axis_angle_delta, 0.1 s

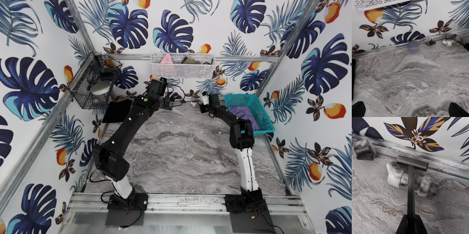R 641 -133 58, 71 31 -63, 36 -93 -6, 9. L 451 142 313, 77 -8 -63, -20 -97 -12, 93. Camera -125 63 881, 63 0 -78, 1 -100 1

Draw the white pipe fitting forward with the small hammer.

right position: -4.4 -0.1 0.4; rotation: -0.06 0.61 0.79 9.0; gripper: 0.0
left rotation: -0.05 -0.97 0.24 0.1
